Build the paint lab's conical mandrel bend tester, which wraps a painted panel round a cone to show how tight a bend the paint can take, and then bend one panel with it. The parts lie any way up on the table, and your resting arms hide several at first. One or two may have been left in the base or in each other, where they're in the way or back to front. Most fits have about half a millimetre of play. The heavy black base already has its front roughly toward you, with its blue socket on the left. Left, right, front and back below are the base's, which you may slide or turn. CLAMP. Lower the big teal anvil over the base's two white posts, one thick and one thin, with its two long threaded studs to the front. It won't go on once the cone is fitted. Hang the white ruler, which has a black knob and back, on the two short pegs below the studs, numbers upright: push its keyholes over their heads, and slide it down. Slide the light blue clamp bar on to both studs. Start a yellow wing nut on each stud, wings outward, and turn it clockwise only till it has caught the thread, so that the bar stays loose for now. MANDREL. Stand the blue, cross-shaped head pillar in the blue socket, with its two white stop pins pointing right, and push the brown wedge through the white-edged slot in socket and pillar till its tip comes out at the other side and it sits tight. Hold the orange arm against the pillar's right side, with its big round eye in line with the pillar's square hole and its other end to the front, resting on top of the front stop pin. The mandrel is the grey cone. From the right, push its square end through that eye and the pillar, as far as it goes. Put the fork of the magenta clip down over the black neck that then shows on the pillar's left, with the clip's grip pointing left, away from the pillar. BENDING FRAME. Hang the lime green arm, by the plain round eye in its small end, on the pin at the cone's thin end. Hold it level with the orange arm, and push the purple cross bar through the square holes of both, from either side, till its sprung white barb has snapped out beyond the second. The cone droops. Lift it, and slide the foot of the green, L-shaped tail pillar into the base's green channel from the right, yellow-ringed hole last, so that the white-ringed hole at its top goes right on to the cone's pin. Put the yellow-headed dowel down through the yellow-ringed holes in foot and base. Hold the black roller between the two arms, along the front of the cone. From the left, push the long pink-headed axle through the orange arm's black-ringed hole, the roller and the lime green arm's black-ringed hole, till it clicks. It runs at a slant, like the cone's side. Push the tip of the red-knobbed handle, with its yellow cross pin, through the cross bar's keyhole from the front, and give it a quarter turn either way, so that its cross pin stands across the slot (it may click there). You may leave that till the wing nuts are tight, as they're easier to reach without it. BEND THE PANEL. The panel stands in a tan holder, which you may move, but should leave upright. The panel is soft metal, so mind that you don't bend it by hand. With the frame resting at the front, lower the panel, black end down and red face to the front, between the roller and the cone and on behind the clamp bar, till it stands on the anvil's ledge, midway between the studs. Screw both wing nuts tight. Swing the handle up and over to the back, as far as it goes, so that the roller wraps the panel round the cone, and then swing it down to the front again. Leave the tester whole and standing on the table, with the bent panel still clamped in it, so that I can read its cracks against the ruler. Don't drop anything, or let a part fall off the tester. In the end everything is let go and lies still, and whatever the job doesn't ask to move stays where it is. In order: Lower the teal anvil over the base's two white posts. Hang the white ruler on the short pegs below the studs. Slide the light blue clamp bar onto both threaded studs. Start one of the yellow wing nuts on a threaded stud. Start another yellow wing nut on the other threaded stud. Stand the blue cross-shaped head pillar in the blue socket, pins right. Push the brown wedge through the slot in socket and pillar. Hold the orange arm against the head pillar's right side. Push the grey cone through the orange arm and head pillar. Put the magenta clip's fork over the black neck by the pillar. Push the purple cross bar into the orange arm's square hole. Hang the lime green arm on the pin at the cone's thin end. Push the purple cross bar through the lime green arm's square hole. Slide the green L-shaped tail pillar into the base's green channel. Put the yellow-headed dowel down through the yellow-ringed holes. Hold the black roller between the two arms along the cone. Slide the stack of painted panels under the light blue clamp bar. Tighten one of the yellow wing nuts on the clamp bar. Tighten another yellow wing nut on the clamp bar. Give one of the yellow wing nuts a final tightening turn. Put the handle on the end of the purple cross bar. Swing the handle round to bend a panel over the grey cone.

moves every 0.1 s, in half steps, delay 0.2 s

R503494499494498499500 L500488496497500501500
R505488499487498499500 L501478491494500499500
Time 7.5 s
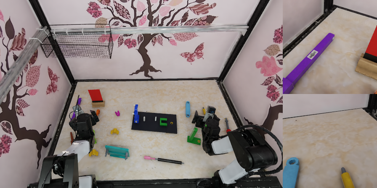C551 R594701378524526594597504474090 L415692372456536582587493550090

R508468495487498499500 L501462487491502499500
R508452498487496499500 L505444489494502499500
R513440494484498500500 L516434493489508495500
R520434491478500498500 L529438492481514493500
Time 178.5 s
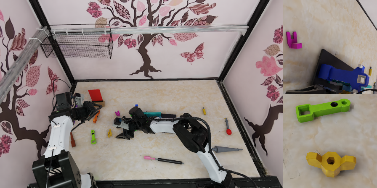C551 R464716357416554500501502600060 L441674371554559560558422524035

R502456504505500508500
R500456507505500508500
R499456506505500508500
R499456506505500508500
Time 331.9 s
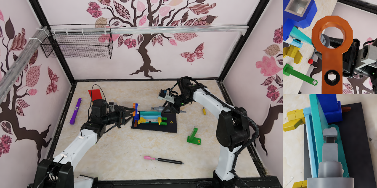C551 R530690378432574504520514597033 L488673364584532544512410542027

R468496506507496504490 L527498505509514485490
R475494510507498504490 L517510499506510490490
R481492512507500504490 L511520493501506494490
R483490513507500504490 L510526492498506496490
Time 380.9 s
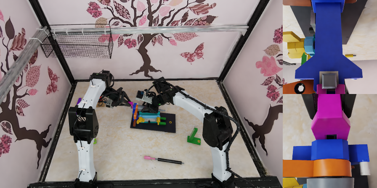C551 R502689381433573511517501599033 L481683382573568491511501599014

R496500502 L500512500499502502490
R496500502 L502510501
R496500502 L502508501
L502508501
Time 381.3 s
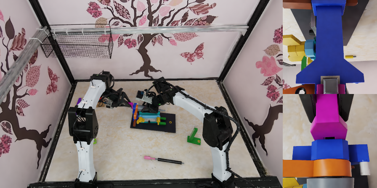C551 R502689381433573511517501599033 L481684382573568492511500599014

L502508501
R496500502 L502506501
R496500502 L501506503
R496500502 L501506503
R496500502 L501506503
R496500502 L501506503
R496500502 L499506502
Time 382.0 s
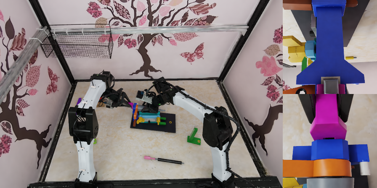C551 R502689381433573511517501599033 L481684382572569492511500599014

R496500502 L500506500
L500504500
R496500502
R496500502
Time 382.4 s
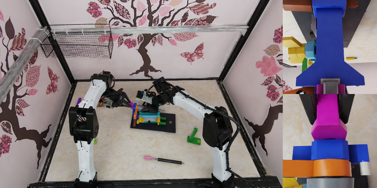C551 R502689381433573511517501599033 L481685382572569491512501599014

R496500502 L499506502
R496500502 L500510504502500501490
R496500502 L500514504
R496500502 L499518502
L499522502
L499526502500498500490
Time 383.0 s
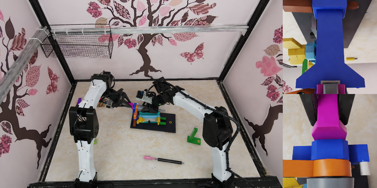C551 R502689381433573511517501599033 L481685382572569491512501599014

R496500502 L499516502
R496500500 L498514499
R496500500 L498514499
L498514499
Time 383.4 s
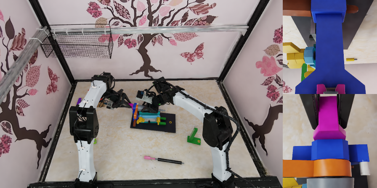C551 R502689381433573511517501598033 L481687382573568491512501599013

R496500500 L498514499
R496500500 L498514499
L498514499
L498514499
R496500500 L499514497
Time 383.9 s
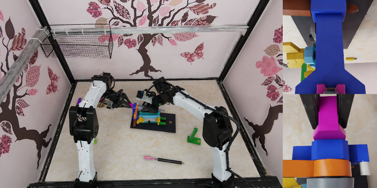C551 R502689381433573511517501598033 L481687382573568491511501599013

R496500500 L499514497
L498514496
L499514497
R496500500 L499514497
R498500499500498500490 L498508499
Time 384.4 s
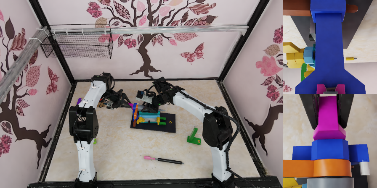C551 R502689381433573511517501598033 L481687382573568491511500599013

R499500497497500501490 L500502500500500500490
L500500500
R499500497497500501514 L499500502502500501514
R499500497497500501511 L499500502500500500511
R499500497497500501510 L499500502500500500509
R517514492494502491500
R530528490488506486500 L496500502
R530528490489506484500 L496500502
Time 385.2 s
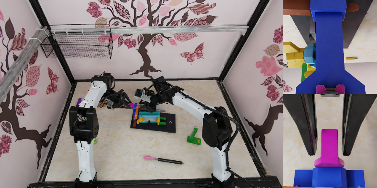C551 R498686382427568512515498599044 L482687382573568491512500599024

R528528489489504484500 L496500502
R525524490491504488500 L496500502
R520520494493504489500
R515514498495502492500
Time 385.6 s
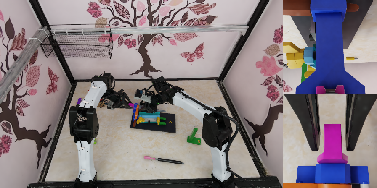C551 R499687381429570511515500599044 L482687382573568491512500599024

R510510499
R505506499
hold
hold
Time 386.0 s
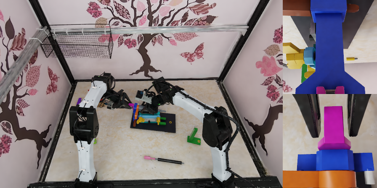C551 R501689380432573510517502599044 L482687382573568491512501599024

hold
R510482499 L484498495497502501500
R520466494498498503500 L469498490493506500500
R530456493 L450480498505510503531
R534442490502496504500 L432462508516510505531
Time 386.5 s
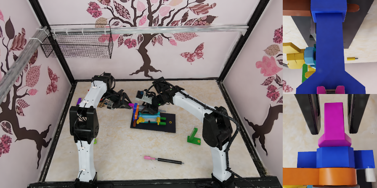C551 R502689380433574509517503599044 L481687382573568490513501599024

R522438487505494508500 L443462505517510506517
R519432488505496508500 L445480502523514512500
R520430491506498509500 L444506499525520517500
R514436492506500509500 L434530509529524522500
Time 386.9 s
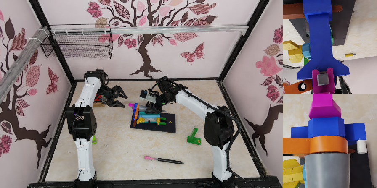C551 R508689380435576508518505598044 L473681385573568494517491598054

R508442491505498510500 L422542520534526525500
R500448488505496510500 L414540525539528528500
R496454488504496509500 L414532522542530530500
R496454488504496509500 L411522523547532531500
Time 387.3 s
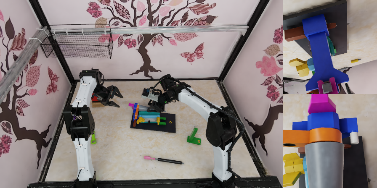C551 R510687381436576509519505598044 L465684387567574496528480594054

R495454490505496510500 L411516523547534531500
R495456492506498509500 L408512521546536533500
R495464497506498506500 L406508520546536535500
R496482500 L401504520545536537500
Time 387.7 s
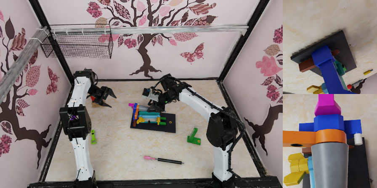C551 R510684380434575508518505598044 L454687390559581502543466584054

L400502518544538539500
R499512497 L398506513542540539500
R499512497 L398508510541540541500
R501512498 L395512511538540545500
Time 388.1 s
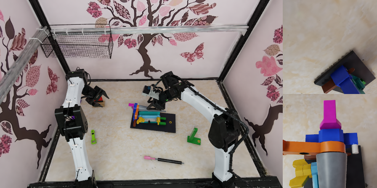C551 R510679380432573510518503598044 L441689393549587509561459568054

R501512498 L394516508536542545500
R501512498 L393512507535542547500
R501512498 L391510506535542547500
R501510498 L418502504526532537500
